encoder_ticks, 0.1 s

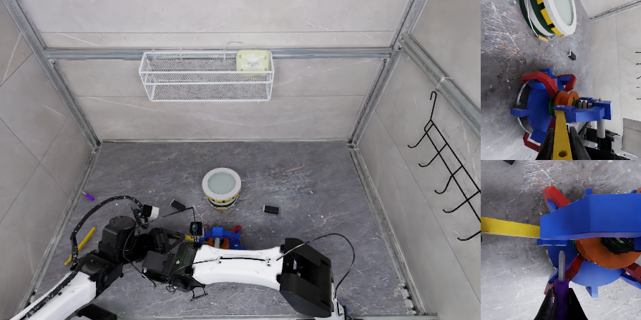R joints 77 112 88 -59 29 76, 169 56 99, 49 -4 -87, -3 -100 3, 12. L joints -22 52 21 -2 32 -52, 228 119 132, 46 -76 -47, -4 -54 84, 10. Camera -120 -51 885, 65 -1 -76, -2 -100 0
2929,3328,3050,1372,2382,2913,12,1797,2643,2290,2022,2412,1457,10

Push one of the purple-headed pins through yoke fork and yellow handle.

2930,3324,3054,1383,2383,2909,0,1797,2643,2290,2022,2412,1457,0
